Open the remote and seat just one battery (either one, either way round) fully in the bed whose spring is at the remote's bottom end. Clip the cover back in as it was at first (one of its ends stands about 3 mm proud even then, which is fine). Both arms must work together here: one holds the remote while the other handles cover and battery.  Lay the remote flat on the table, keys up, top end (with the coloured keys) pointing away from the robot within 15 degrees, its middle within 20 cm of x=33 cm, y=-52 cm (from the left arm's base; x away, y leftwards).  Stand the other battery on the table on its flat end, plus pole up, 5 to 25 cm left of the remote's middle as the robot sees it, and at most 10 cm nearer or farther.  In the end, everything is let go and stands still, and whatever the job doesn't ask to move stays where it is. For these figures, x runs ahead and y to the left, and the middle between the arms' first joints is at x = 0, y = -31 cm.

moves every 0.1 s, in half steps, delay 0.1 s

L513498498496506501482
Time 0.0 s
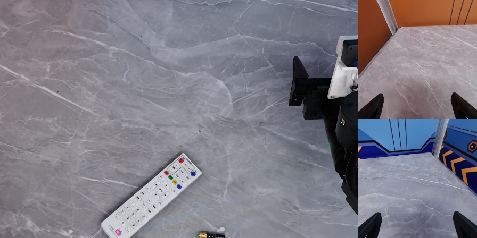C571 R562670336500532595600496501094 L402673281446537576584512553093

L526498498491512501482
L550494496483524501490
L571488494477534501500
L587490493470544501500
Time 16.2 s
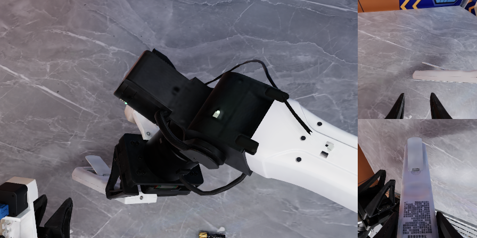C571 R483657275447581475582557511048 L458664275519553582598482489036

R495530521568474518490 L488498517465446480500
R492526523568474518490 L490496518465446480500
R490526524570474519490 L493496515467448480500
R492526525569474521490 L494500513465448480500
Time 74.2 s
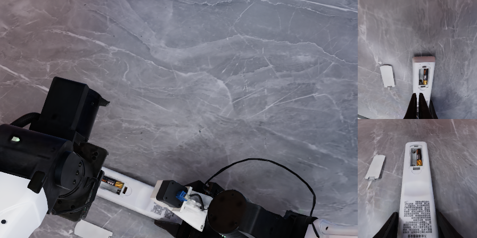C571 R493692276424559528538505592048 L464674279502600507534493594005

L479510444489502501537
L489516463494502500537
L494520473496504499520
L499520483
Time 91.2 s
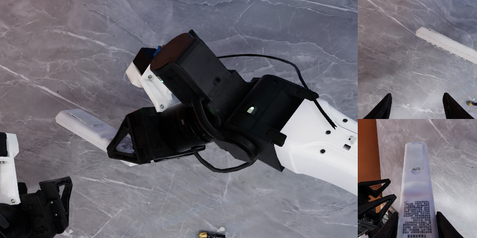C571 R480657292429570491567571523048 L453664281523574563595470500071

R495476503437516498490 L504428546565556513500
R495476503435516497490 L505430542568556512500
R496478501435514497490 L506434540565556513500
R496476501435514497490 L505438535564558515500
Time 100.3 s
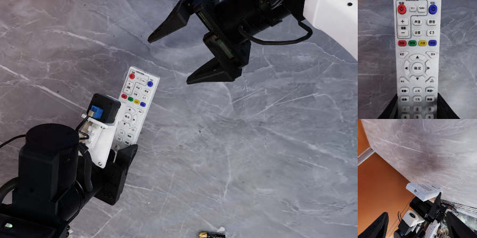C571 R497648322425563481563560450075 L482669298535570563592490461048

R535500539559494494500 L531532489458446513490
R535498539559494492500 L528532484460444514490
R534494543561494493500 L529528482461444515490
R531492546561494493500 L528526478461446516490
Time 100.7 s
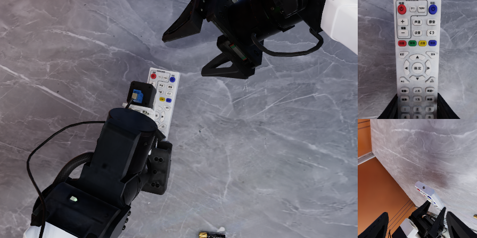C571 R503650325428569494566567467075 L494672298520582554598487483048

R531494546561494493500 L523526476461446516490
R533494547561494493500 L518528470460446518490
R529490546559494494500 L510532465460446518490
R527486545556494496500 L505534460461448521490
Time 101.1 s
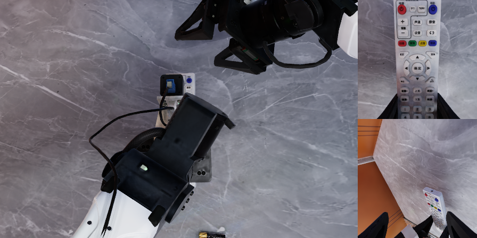C571 R508653329430571508570570484075 L505675298508590543599488506048

R518482540547494499500 L491546459466456520490
R514480534536496499500 L479550461472466520490
R508480528528496499500 L467542466479476518490
R505480523522498499500 L468534477488484517490
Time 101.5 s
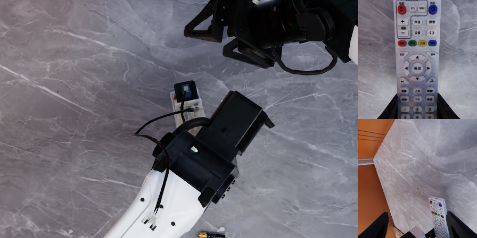C571 R510653332431571517571570494075 L509681294500595532597492521048

R503480516517498499500 L468524487493490515490
R504482514515498501500 L471524492496494513490
R503482511512498502500 L473528491496496513490
R503482511512498502500 L472534490496496513490
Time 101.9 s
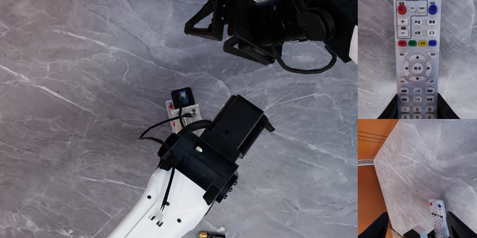C571 R510653334431570519571570497075 L508684293498595530597494525048

R503484509510500501500 L472532489496498513490
R502488507508500501500 L470534488496498513490
R501494504 L472532490496498513490
L472530490496498513490
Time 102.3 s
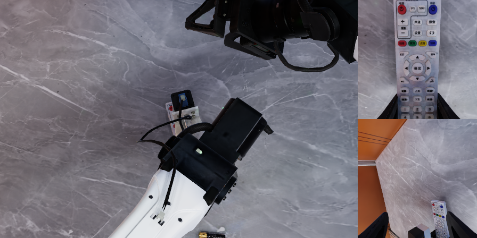C571 R510651335431569522571571501075 L508686293498595530596494526048

L472526490496498513490
L472522489496498513490
L470520488495498515490
L470518488495498515490
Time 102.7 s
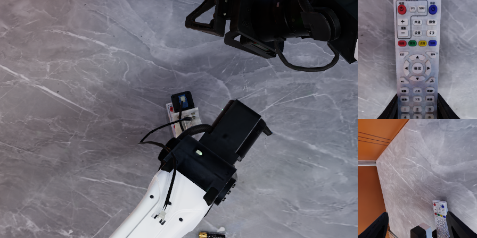C571 R510651335431569522571571502075 L508687293499595530596493526048

L470518488495498515490
L470518488495498515490
L473516487494498513490
L477512488494498511490
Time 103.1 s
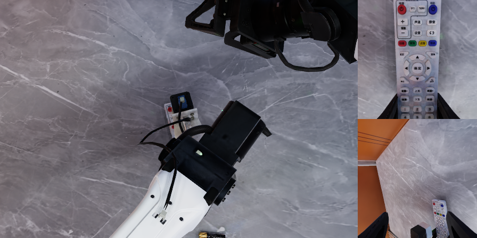C571 R510651335431569522571571502075 L507689293496595530596495526048

L484506490496498507490
L491500495
L494500498
hold
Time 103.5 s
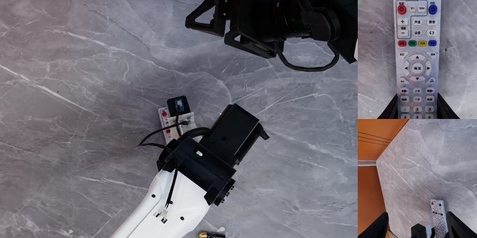C571 R510651335431569522571571502075 L505690292492596528596500527048

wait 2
L499502502
L499504502
L499506502
L501508503
L503506503
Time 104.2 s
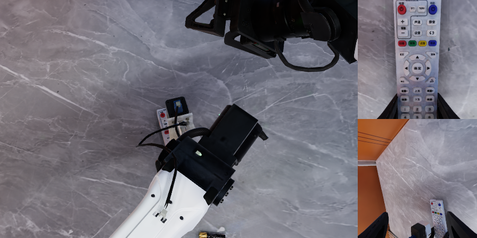C571 R510651335431569522571571502075 L504690291492596528596501527048

L505504504
L505502504501502498528
L505502504503502499528
L505502504503502499525
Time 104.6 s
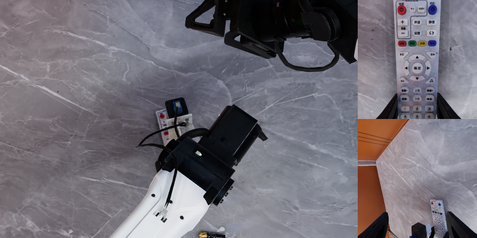C571 R510651335431569522571571502075 L504691291492596528596501527074

L503502503
hold
hold
hold
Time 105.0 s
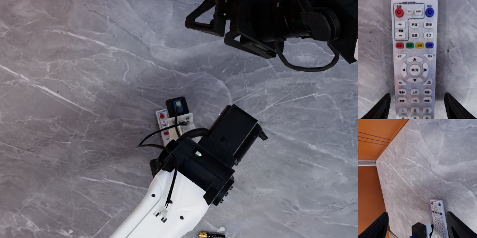C571 R510651335431569522571571502075 L505691292492596528596500527075

L502484494
L502466488
L504438480500502500500
L507410473501506498500
L510404476509518491500
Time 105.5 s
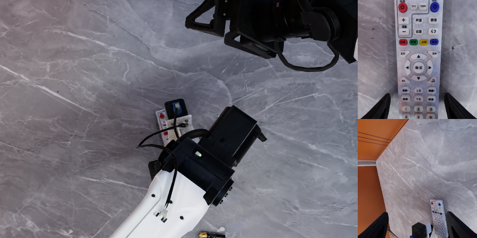C571 R510651335431569522571571501075 L503691290490596525596503527075

L515404482518532483500
L515422482522544480500
L519446487522552478500
L525460494523556476500
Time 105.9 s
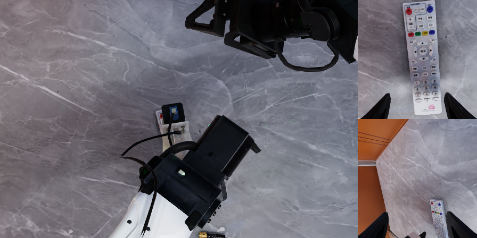C571 R510651335431569522571571501075 L502682286497595531599499515075

L530462499526558473500
L530454506528558472460
L530446512532558468460
L532442513532558468477
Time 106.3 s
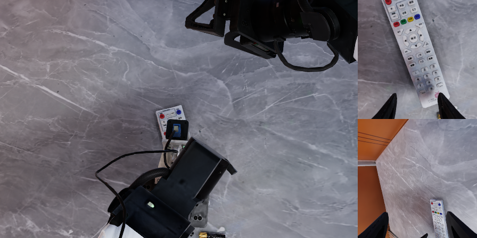C571 R510651335431569522571571501075 L501683281513593536599491487035

L530442510532560467500
L531444508532560467500
L532444506534562467500
L534442505534562467500
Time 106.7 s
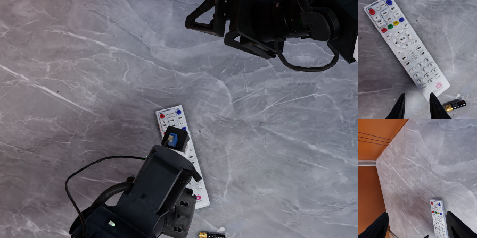C571 R510651335431569522571571501075 L499683280530588537592484463034

L535440503536564468500
L533438503536564468500
L532438500538564468500
L530438499539564467500
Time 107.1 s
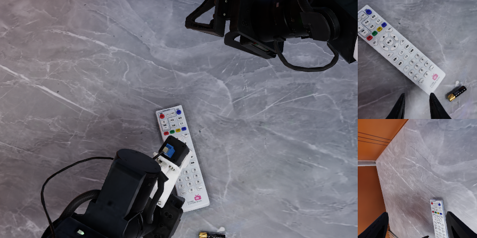C571 R510651335431569522571571501075 L499683278547581534578480440034

L531438496539566467500
L530438493539566467500
L528436491539566467500
L527440488539566467500
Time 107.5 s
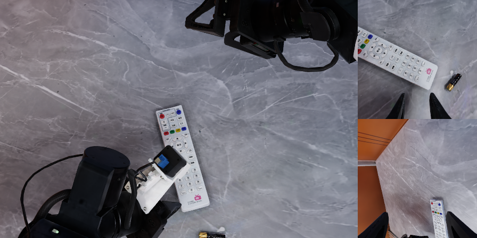C571 R510651335431569522571571501075 L498681277563573528558480421034

L524446485536566468500
L522454480535566470500
L520462477533568471500
L519464475531568470500
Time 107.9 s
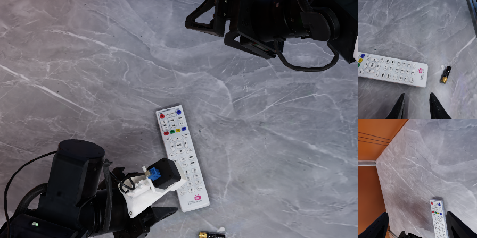C571 R510651335431569522571571501075 L498679275575564519534487407034

L517460474529566470500
L515456473530566468500
L512456470530566468500
L515464467525560470500
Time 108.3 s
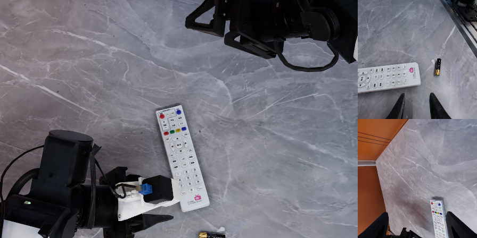C571 R510651335431569522571571501075 L497679273582557504507497400034

L519472462518552472500
L527486458505538479500
L532494462497528482500
L531492470495518484500
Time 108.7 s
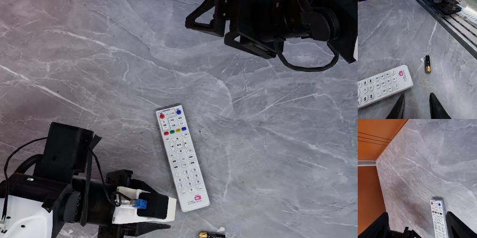C571 R510651335431569522571571501075 L497682269583555491488501401034

L533488477494514485500
L534484482494510485500
L531484483494508485500
L528486486494506485500
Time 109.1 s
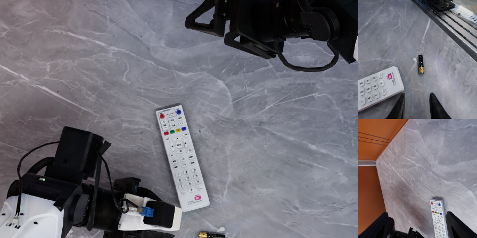C571 R510651335431569522571571501075 L500684267582555487484499401034

L525488487494504487500
L523488489492504487500
L522490484491504489500
L523494482491504489500
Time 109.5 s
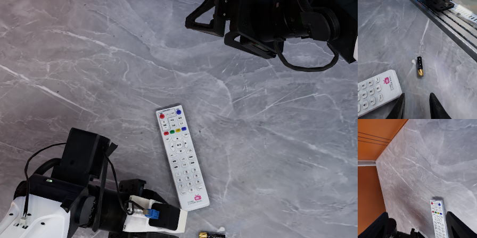C571 R510651335431569522571571501075 L501685266582555486483499401034

L522490484491504489500
L519488487491504489500
L516484491493502489500
L515482492494502487500
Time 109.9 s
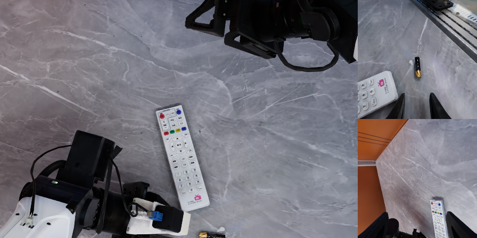C571 R510651335431569522571571501075 L502686265582555484483498402034

L515480492496502488500
L515480492496502488500
L515480492496502488500
L513482492495502490500
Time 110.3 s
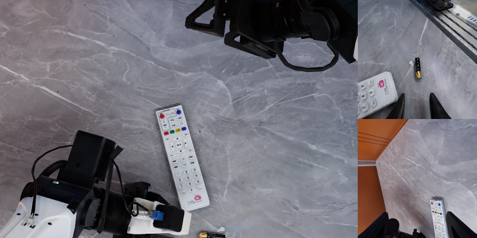C571 R510651335431569522571571501075 L503686265583554484483497402034

L508486494496502492500
L505490497
L501494498
L500496500
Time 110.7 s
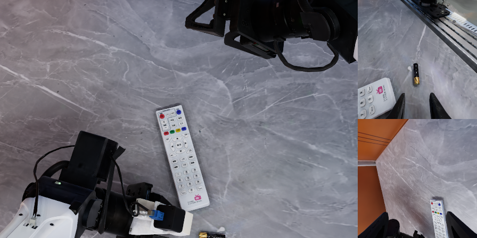C571 R510651335431569522571571501075 L504684264585550482482496402034

hold
hold
hold
hold
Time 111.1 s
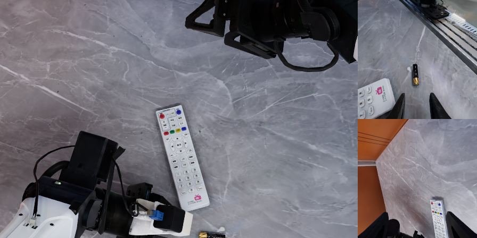C571 R510651335431569522571571501075 L504684264585550482482495402034

L499498504
L499498504
L501498504
L501498504
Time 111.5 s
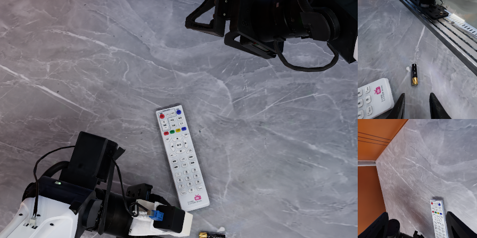C571 R510651335431569522571571501075 L504684264585550482482494402034

L501498504
L501498504
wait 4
L513512498502496501500
L527522496502490501500
L539534492502488501500
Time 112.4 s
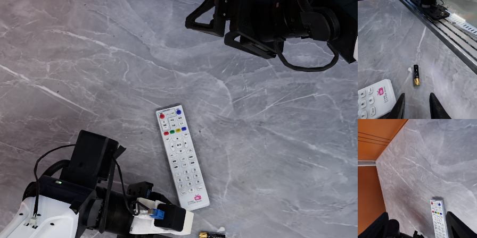C571 R510651335431569522571571501075 L505685264585550483483496402034

L543540491499484502500
L538530506504486501500
L531524515506486502500
L520520517506488502500
